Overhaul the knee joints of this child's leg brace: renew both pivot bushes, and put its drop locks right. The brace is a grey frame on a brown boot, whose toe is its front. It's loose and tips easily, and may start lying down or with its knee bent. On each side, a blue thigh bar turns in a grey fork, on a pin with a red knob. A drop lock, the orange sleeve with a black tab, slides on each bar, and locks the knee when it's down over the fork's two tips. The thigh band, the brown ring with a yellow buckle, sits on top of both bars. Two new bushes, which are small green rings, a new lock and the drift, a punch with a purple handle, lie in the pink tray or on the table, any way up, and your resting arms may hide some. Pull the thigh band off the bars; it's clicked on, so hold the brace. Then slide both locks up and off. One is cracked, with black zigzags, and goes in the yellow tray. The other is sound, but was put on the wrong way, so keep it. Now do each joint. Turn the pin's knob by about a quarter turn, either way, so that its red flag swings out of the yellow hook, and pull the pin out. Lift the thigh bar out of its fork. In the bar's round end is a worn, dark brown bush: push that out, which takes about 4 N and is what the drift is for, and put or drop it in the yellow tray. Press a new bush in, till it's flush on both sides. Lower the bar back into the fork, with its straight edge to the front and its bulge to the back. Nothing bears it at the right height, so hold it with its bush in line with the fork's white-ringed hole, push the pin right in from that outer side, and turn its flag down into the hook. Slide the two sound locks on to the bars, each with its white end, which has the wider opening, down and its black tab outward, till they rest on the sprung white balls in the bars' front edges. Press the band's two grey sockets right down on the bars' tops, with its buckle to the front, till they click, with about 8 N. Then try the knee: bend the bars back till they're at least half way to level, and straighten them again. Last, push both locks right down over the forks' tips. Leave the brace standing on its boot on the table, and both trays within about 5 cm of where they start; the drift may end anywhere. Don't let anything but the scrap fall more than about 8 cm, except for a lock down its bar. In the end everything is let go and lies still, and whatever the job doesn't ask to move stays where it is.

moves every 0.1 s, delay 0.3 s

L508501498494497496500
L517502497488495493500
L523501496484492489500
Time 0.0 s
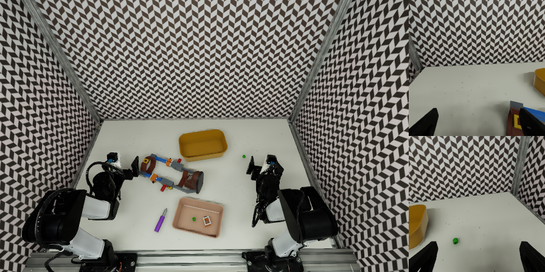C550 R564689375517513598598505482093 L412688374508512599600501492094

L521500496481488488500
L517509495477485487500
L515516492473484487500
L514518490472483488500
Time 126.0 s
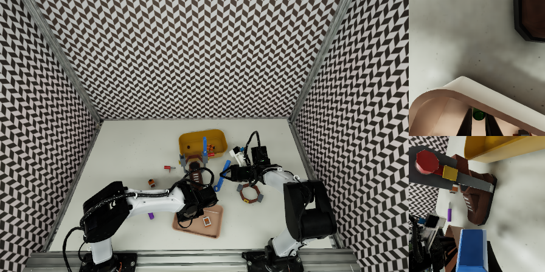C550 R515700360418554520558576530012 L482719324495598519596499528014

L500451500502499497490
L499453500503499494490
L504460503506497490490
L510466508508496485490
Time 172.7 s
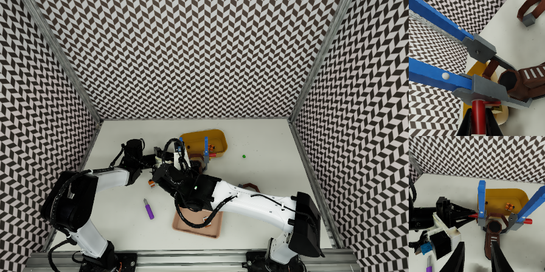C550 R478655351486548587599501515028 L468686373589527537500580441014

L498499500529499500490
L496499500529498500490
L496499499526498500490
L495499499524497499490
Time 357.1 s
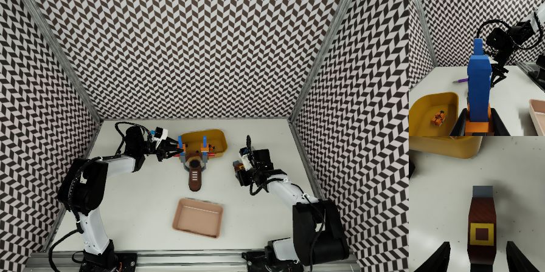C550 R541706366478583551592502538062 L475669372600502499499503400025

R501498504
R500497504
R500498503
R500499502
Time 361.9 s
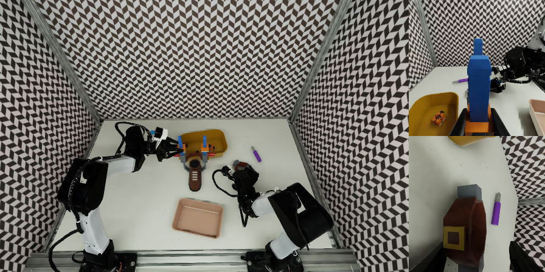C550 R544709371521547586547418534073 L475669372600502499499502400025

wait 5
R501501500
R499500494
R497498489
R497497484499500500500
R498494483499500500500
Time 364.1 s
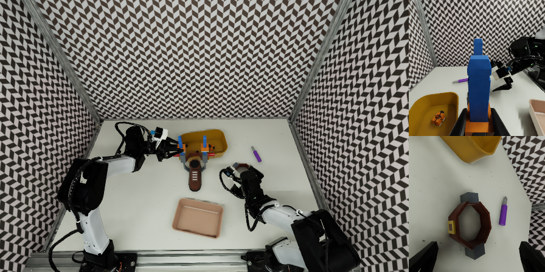C550 R541704365502555584561433542092 L475669372600502499499502400025

R491501494494489525500
R491501494494489525500
R491499495495490524500
R492499496495490524500
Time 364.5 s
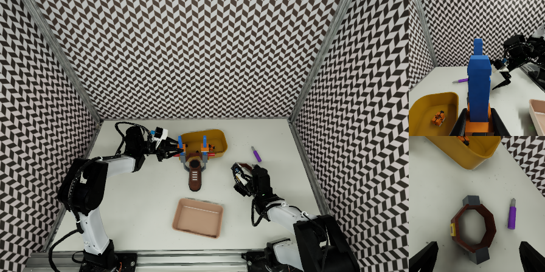C550 R543705365487557581571449548092 L475669372600502499499502400025

R495498498496491522500
R498497500498492521500
R496493503500492520500
R494491506503491520500
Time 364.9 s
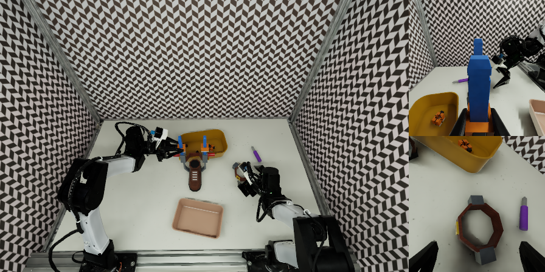C550 R545706365473558577578467552092 L475669372600502499499502400025

R492495506502490519500
R492499507501491519500
R494502505499493515500
R496500504499495512500
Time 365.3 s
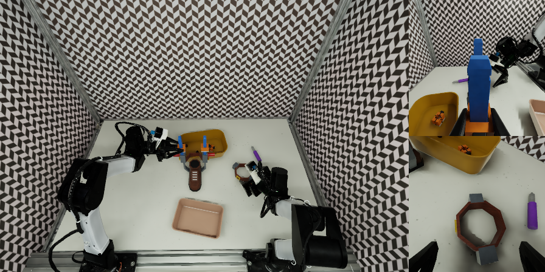C550 R547708366462554575582482555092 L475669372600502499499502400025

R498498504500496508500
R499498504500497507500
R499500503499497506500
R499500503499498505500
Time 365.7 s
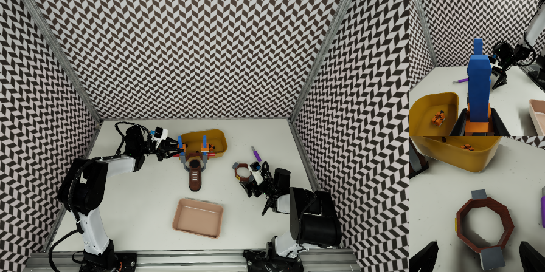C550 R547712366454553572582493557092 L475669372600502499499502400025

R499500503498498505500
R499501502498498505500
R499500502498498504500
R498499501499497504500
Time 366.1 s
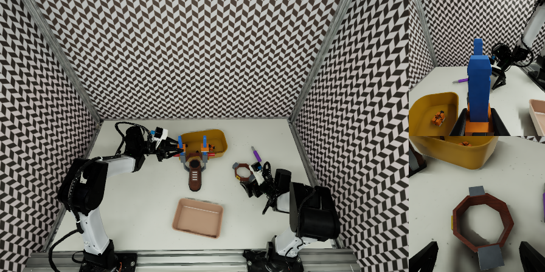C550 R548714366453553571582497557092 L475669372600502499499502400025

R497496501500497504500
R497496501500497504500
R496496501500497504500
R496495501500497504500
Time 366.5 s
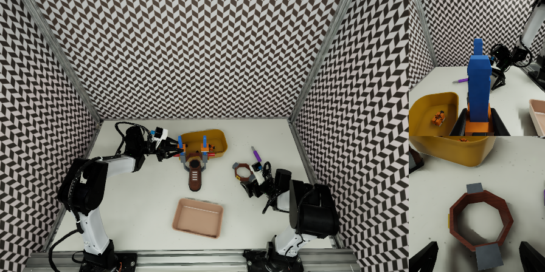C550 R549716367454554570583498556092 L475669372600502499499502400025

R497496500500497503500
R498498499499498503500
R498501498
R498502498
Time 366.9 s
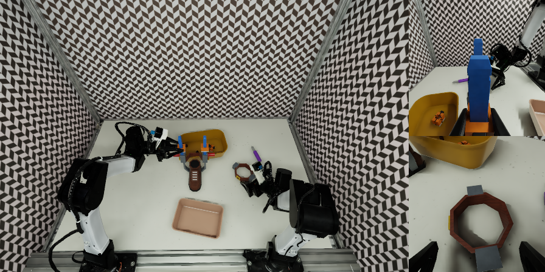C550 R549715367452552570582499557092 L475669372600502499499502400025

R499503498
R500502499
hold
hold
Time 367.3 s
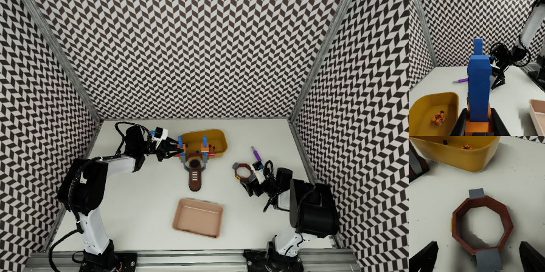C550 R548714367450551569581501559092 L475669372600502499499502400025

hold
hold
R501503499500497499500
R501505498500493499500
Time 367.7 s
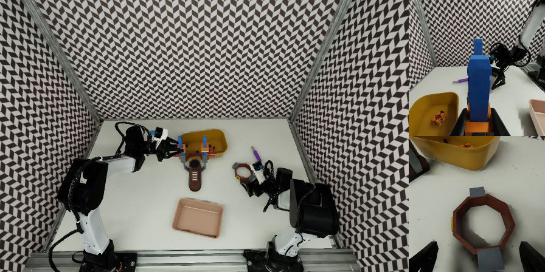C550 R548714367449552569581502559092 L475669372600502499499502400025

R500507497500490499500
R499507495500488499500
R499506496501488499500
R501505498502489499500
R502503504502493498500
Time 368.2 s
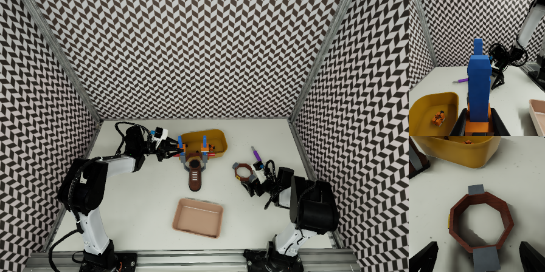C550 R549716367447553566579502562092 L475669372600502499499502400025

R501501509503496498500
R496502509502498499500
R492504509
R489504509
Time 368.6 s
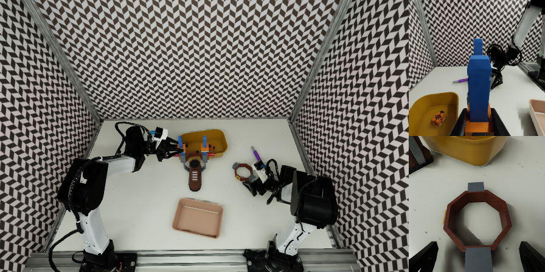C550 R550717369442553563574501567092 L475669372600502499499502400025

R487502512501499499500
R489500513
R491499513
R493500511
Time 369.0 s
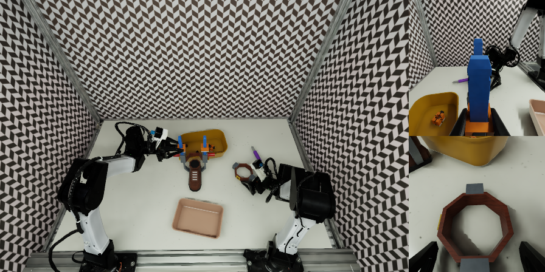C550 R548719371441553561573502569092 L475669372600502499499502400025

R493501509502501498500
R493501508502500498500
R493501507
R493500506502499498500
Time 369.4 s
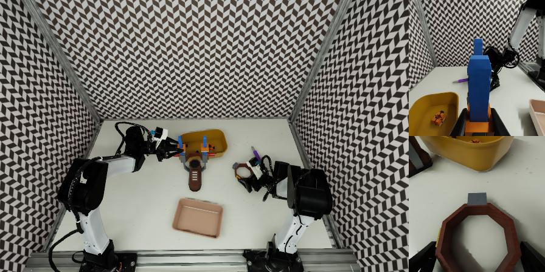C550 R545719374440552560572503569092 L475669372600502499499502400025

R495500505
R497500505
R499500504
R499500503
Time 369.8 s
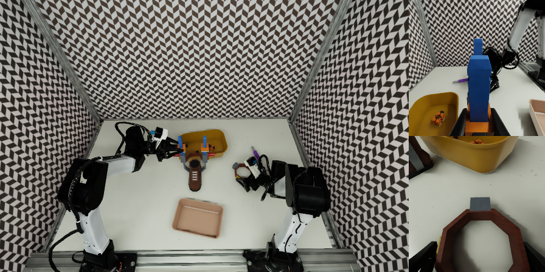C550 R542719374439552559571503570092 L475669372600502499499502400025

R499500503
R499500503
R500500502
hold
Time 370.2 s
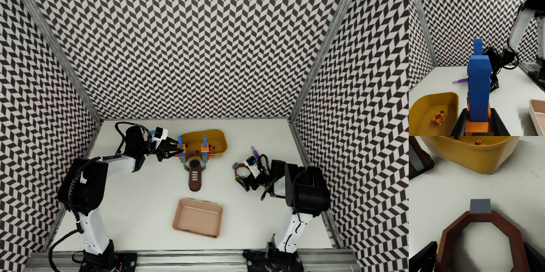C550 R542719375439552559571503571092 L475669372600502499499502400025

hold
hold
hold
hold
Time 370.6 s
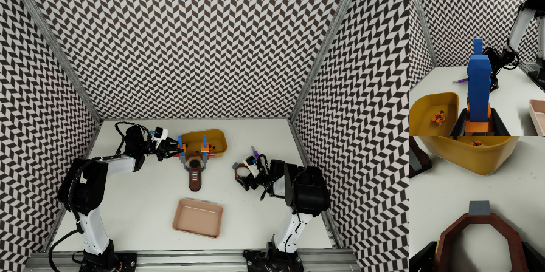C550 R542719376440552560571501570092 L475669372600502499499502400025

hold
R499501499500499500460
R499501499500500500460
R499501499500500500460
R499501499499500500460
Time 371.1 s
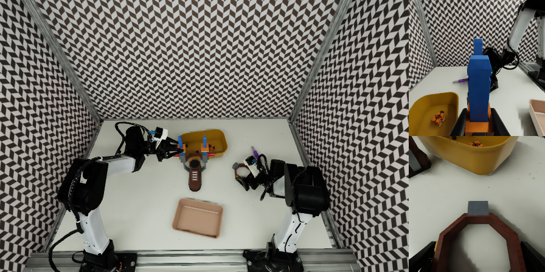C550 R542719376440552561571500570088 L475669372600502499499502400025

R500491498499500500460
R501481497
R500471492499498500490
R498464489
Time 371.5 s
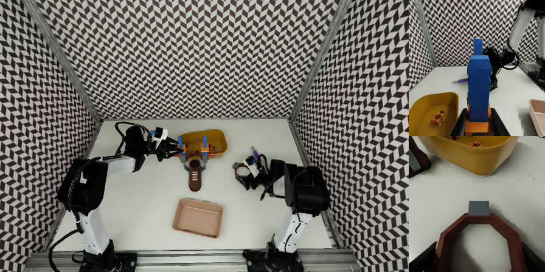C550 R542719376440552561571500570084 L475669372600502499499502400025

R494459481501494500490
R488457473500491501490
R483450466498488501490
R478444462497486502490
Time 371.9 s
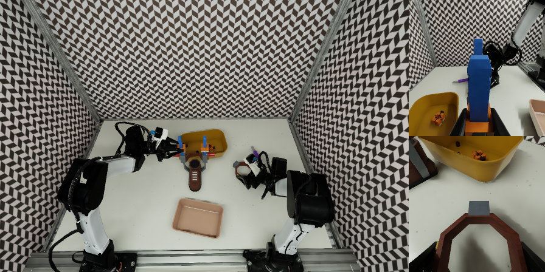C550 R542713374440553560571500570084 L475669372600502499499502400025

R472438463497485502490
R468437463496485502490
R466439464495485503490
R466440466494485503490
